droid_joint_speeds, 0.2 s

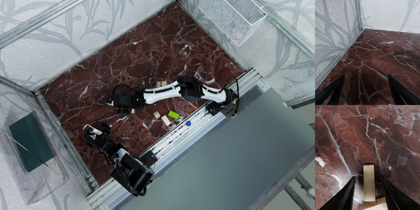R joints 59 142 116 -32 9 13, 337 197 26, 41 38 -83, 68 -73 0, 53. L joints 17 77 7 47 0 0, 312 395 70, 88 26 -39, 28 -96 0, 92. Camera -10 188 1064, 21 -16 -96, -60 -80 0

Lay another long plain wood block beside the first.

[0.00, -0.01, -0.01, 0.00, 0.00, 0.00, 0.43, 0.00, 0.00, 0.00, 0.00, 0.00, 0.00, 0.00]
